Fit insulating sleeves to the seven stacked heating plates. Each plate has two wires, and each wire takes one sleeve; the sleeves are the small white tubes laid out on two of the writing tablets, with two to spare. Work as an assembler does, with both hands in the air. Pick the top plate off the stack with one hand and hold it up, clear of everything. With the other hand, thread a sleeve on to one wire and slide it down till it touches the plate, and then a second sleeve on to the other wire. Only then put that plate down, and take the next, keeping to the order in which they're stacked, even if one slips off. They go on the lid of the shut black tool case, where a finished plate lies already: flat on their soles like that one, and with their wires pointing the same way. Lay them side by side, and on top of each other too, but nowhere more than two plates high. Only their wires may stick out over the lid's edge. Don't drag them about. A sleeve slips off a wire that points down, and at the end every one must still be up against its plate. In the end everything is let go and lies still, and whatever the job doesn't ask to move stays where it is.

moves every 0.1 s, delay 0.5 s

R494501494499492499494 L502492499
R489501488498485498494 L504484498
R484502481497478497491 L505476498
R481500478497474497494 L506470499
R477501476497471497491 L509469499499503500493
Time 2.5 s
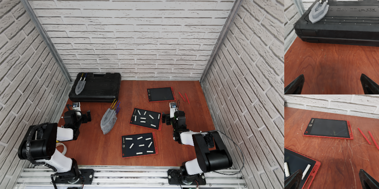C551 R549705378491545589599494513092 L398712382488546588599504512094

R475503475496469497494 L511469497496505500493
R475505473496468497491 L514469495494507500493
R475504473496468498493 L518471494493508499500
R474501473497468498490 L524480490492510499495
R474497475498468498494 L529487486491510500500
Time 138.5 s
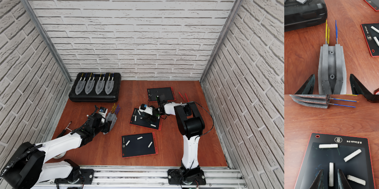C551 R503721375425565507511501599022 L444708362520565573596501473057

R502505500 L503506508
R502507498 L504507508
R503509497498502500500 L504504509
R503510497 L504505509
R503511496498502499500 L503506508
R503513495497502499500 L502507507
R503514494496502499500 L501508505
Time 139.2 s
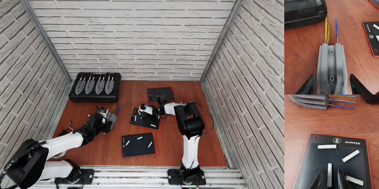C551 R503720376424565509511499599022 L445710363520566572596501473057

R503515494496501499500 L501510503
R503514494496501499500 L501508501
R503513493496501499500 L501505501
R503511494497501499500 L500503501
R503510494497501499500 L500503501
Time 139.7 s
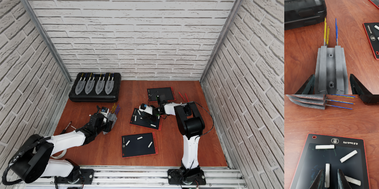C551 R503721377424565511512498599022 L446713365520565573596501473057

R503510493496501499500 L500504500
R503510493496501499500 L500504500
R503509494497501499500 L500504500
R502506496 L500503500
R501503499
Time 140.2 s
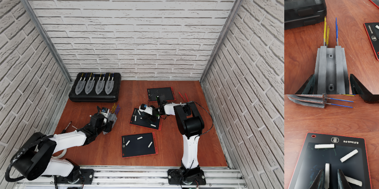C551 R503722377424565511512498599022 L446713366520565574596500473057

hold
hold
R500501500500500500492 L501500500500499500488
R500503500500500500492 L501500500500499500488
R500503499499500500482 L500500500500499500460
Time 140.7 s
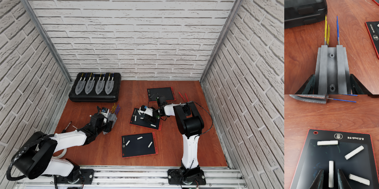C551 R504724375425566509513501599022 L445714366520565573596501473057

R500503499499500500486 L500499500500499500460
R501503499 L500500500500499500460
R501503499 L501500500500499500460
R501503499 L499500500500499500460
R501495499 L499489501
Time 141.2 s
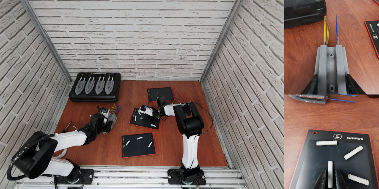C551 R503724376425565510513501599005 L446714366520565573596501473042

R501488499 L499479501
R500480498499498499496 L500474499500506500490
R500473498 L501470500502514499490
R498463496501496499496 L503469499504521497490
R497453496504495499496 L505470498504526497490
R495445493505494499496 L509470495505530497490
